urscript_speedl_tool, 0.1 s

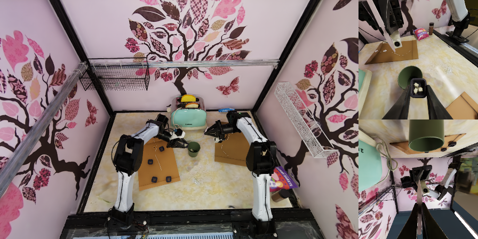R 156 706 507, -98 20 -7, 7 -3 -100, 9. L 24 772 469, 89 40 -22, -27 6 -96, 30. Camera 907, 0 76 65, 100 0 0

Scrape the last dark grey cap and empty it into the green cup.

speedl(in_tool([-0.004, 0.020, 0.047, -0.11, 0.01, -0.02]), a=5) # right
rq_move(255) # right
speedl(in_tool([0.007, -0.035, 0.042, -0.09, -0.02, 0.03]), a=5) # left
rq_move(201) # left
